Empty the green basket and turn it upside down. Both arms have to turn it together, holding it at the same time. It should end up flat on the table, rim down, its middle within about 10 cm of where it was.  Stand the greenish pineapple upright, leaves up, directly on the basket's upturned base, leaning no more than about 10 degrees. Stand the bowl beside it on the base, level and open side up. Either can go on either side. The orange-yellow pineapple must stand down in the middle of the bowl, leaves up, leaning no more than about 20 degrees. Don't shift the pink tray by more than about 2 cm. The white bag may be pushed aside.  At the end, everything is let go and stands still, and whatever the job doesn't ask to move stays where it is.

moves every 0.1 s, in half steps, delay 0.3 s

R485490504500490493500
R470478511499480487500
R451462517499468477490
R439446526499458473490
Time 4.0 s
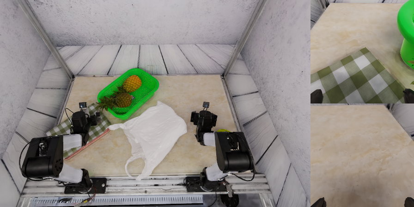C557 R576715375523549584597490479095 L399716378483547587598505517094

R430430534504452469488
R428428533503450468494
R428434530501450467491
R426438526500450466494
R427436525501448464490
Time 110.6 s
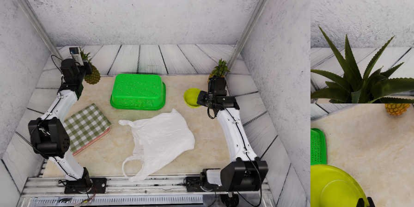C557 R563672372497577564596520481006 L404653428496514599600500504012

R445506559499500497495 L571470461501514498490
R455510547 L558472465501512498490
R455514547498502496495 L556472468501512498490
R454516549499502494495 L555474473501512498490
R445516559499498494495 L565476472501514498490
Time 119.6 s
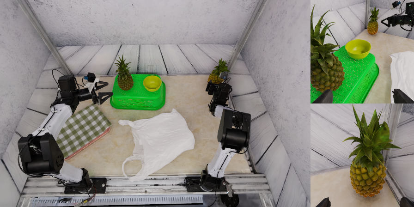C557 R598691416521524595598501478084 L444665385586521546548497412070

R503480507508498498500
R498492503
hold
R498506499
R498506499
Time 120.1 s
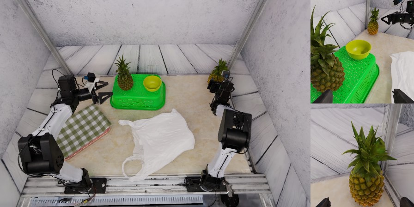C557 R600686417520517596598501480084 L444665385586520546548498412070

R498506499
R501506498
R501506498
R498504499
R499504497
R499504497
R498504499
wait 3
R498504499
hold
hold
R507508522
R512512545
R519512571
R521506582
R521500585
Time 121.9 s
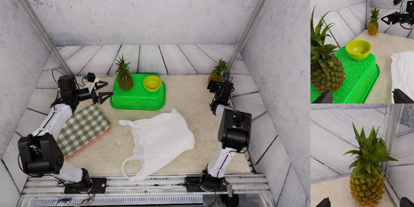C557 R600688420519518596598501480084 L444665385586520547548498412070

R522500584
R522504581
R521510578
R519512567
R516510557
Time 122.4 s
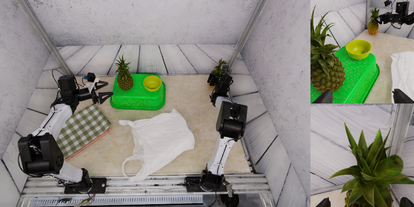C557 R604690437520517597598501480084 L444665385586520547548498412070

R512508542
R510504534
R508500520
R505498511
R504498505
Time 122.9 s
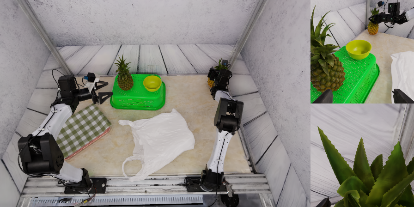C557 R607693447520517596598501480084 L444665385586520547548498412070

R504494505
R504492505
R504492505
R504494505500500500460
R503496502500500500460
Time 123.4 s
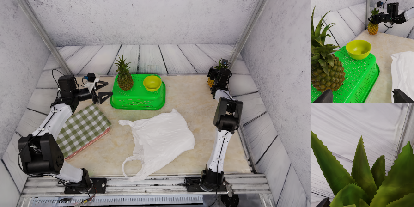C557 R607694448520519596598501480084 L444665385586520547548498412070

R502500501500500500460
R503504499500500500460
R503504499500500500463
R502502501500500500484
R500502500500500500491
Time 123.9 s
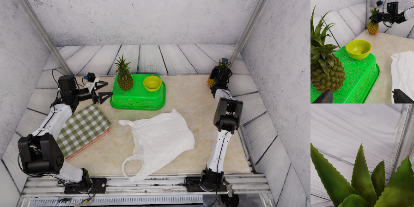C557 R607692449520518596598501480027 L444665385586520547548498412070

R500500500500500500491
R500500500500500500491
R500480500
R500460500
R483424496500498500491
R467386492502494501491
R430362481504488501491
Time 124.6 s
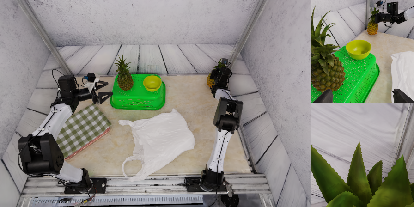C557 R607693449519519596598500480010 L444665385586520547548498412070

R438364481508490498491
R408344478514484497491
R425372482516486499491
R412374476513484499491
R400370469511482498491
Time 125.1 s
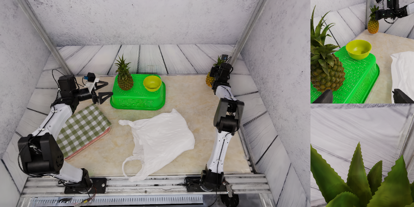C557 R603686448517525595598501483010 L444665385586520547548498412070

R418388470511486498491
R402376466513482499491
R391372461513480499491
R390384458510480500491
R390384458510480500491
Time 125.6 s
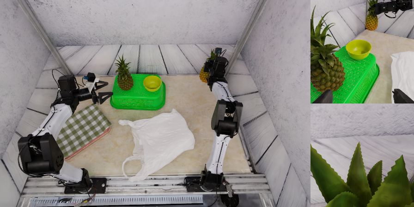C557 R588673447508524597600501492010 L444665385586520547548498412070

R398388458512482501491
R431404467512488501491
R433404466513488499491
R429396465514488500491
R414382460516484501491
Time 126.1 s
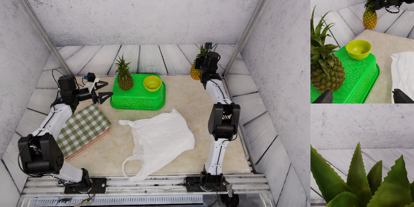C557 R570663443497525597600501503010 L444665385586520547548498412070

R430378464519488501491
R452384467520492502491
R453388465520492502491
R437392461518488503491
R419388459518486503491
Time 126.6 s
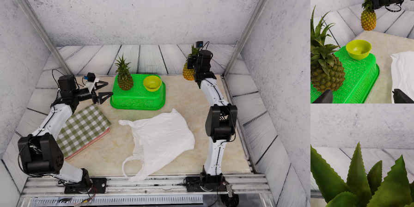C557 R556659441488526596599501512010 L444665385586520547548498412070

R425386460518486503491
R422384458520486502491
R426386456519486504491
R418390453519486504491
R435394457519488504491
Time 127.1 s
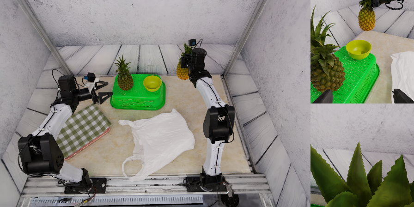C557 R545656439482527595598501518010 L444665385586520547548498412070

R429396455518488505491
R427396454518486505491
R418396453518486505491
R433402456518488505491
R430412457515488506491
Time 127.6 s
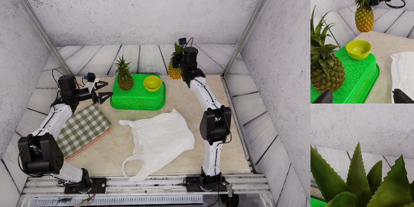C557 R532652436474527593596501527010 L444665385586520547548498412070

R432422458514488505491
R420422457515486506491
R436428463515490506491
R432438465513490506491
R438446469511490505491
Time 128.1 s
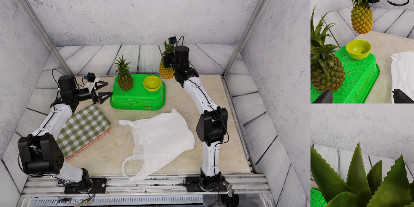C557 R517648432465525590593501536010 L444665385586520547548498412070

R442448472511492505491
R442458475511492505491
R449470479507492505491
R461480485507494505491
R472480488507496505491
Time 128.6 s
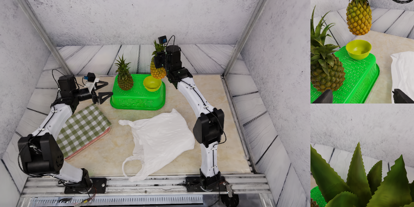C557 R503642427457522588590501544010 L444665385586520547548498412070

R477480487508498506491
R476480486508498506491
R475484487508498506491
R475484487508498506491
R476484488510498507491
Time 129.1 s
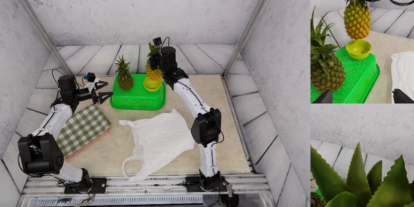C557 R499644426455523586589501546010 L444665385586520547548498412070

R481482489510498507491
R487480491508500506491
R488472492510500507491
R490468493510500507491
R490468493510500507491
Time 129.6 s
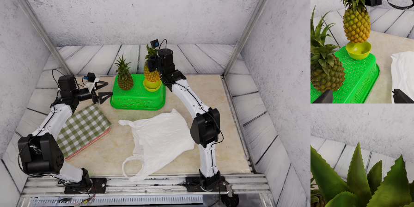C557 R496647425453524585588501548010 L444665385586520547548498412070

R490470490510500507491
R491472492508500506491
R496478492507500505491
R502480494
R505484496
